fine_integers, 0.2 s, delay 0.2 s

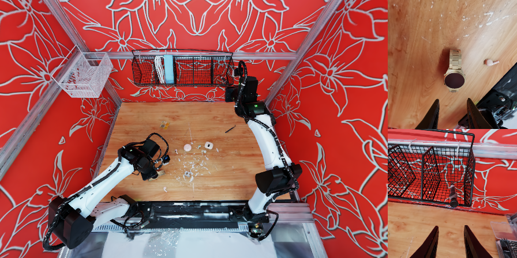R 545 -184 350, 90 16 -40, 18 -98 0, 35. L 172 210 100, 0 -3 -100, -87 -50 1, 40. Camera -3 -15 850, 51 1 -86, 4 -100 1
54550,-18354,34981,-25387,-2283,-16669,3481,17154,20981,10019,26974,-15648,230,4031

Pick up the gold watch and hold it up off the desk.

54533,-18360,34961,-25393,-2283,-16662,3498,15224,23773,7343,26471,-15922,641,4072
